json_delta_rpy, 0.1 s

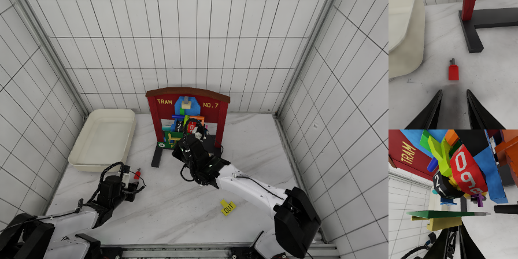R 347 -4 222, 76 43 -49, -6 -69 -72, 15. L 284 214 30, 76 -18 -62, -22 -98 1, 43. Camera -120 -62 880, 64 0 -76, 0 -100 0

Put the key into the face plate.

{"right": {"position": {"x": 0.0, "y": -0.3, "z": 0.5}, "grip": 0.00}, "left": {"position": {"x": 0.2, "y": -0.4, "z": 0.2}, "rotation": {"roll": -0.1, "pitch": -0.1, "yaw": 0.1}, "grip": 0.47}}
